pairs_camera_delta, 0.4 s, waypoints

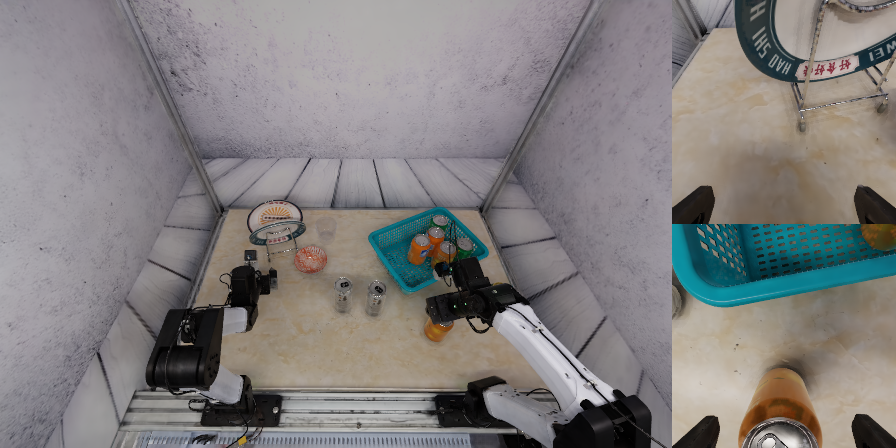R 306 237 809, -9 33 94, 97 -18 15, 81. L -265 161 951, -9 -33 94, 100 -2 9, 88. Camera 898, -1 -66 -75

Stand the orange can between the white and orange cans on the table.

R: position x=-7 y=-123 z=+58 rotation rx=+8.8 ry=+16.8 rz=+19.9 grip=+1 | L: position x=+0 y=+0 z=+0 rotation rx=+0.1 ry=+0.0 rz=+0.0
